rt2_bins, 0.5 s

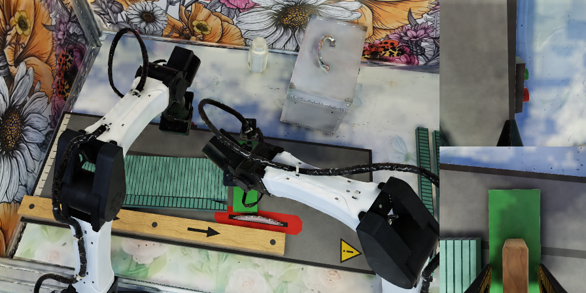R 309 1 79, 43 -1 -90, -2 -100 0, 47. L 430 161 85, 20 -4 -98, 97 -12 20, 0. Camera -37 37 896, 45 3 -89, 3 -100 -2

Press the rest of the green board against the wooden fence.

0 128 128 128 128 128 128 123 128 128 128 128 128 128 255
